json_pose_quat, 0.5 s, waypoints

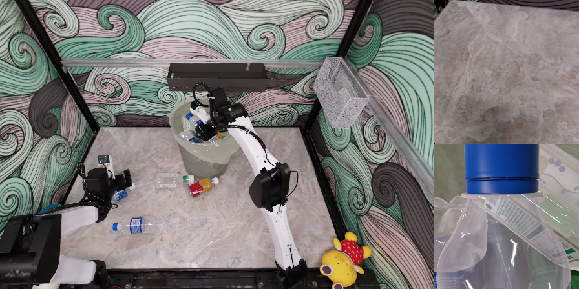R 499 -18 232, 41 48 -77, 75 -66 -2, 53. L 384 335 112, 88 15 -46, 16 -99 -1, 94. Camera -128 -64 881, 65 -1 -76, -1 -100 1
{"right": {"position": [0.499, -0.018, 0.232], "rotation": [0.147, -0.861, -0.382, -0.303], "gripper": 0.053}, "left": {"position": [0.384, 0.335, 0.112], "rotation": [0.044, -0.851, -0.067, -0.520], "gripper": 0.094}}

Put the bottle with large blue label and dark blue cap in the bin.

{"right": {"position": [0.497, -0.007, 0.239], "rotation": [0.170, -0.848, -0.393, -0.313], "gripper": 0.012}, "left": {"rotation": [0.045, -0.850, -0.067, -0.520]}}
